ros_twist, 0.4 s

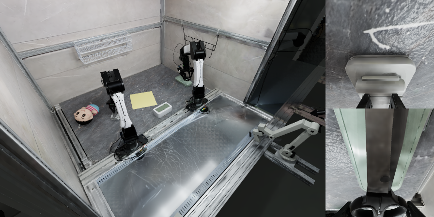R 260 -467 68, -27 1 -96, -6 -100 1, 69. L 324 240 22, -20 19 -96, -71 -70 1, 23. Camera -530 511 807, 56 -48 -67, -65 -76 0

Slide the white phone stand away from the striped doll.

right_twist: {linear: {x: 0.001, y: -0.001, z: -0.024}, angular: {x: 0.00, y: 0.00, z: 0.00}}
right_gripper: {position: 0.028}
left_twist: {linear: {x: 0.000, y: 0.000, z: 0.000}, angular: {x: 0.00, y: 0.00, z: 0.00}}
left_gripper: {position: 0.000}
